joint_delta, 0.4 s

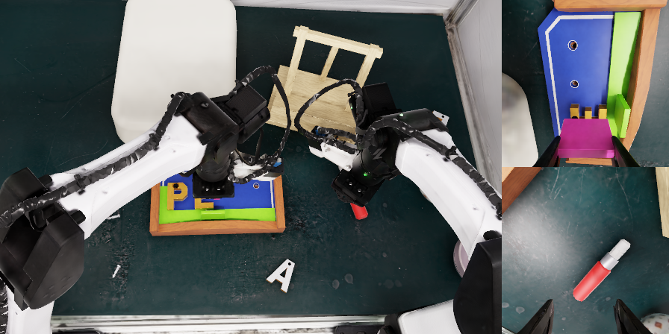R joints 12 92 63 -59 0 -39, 279 -246 88, 5 1 -100, 77 -63 3, 58. L joints -47 117 98 -67 0 43, 281 9 100, 5 -5 -100, -100 -1 -5, 47. Camera -5 5 860, 38 -7 -92, -3 -100 7

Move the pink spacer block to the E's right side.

R500500500500500500499 L495511473541502492455
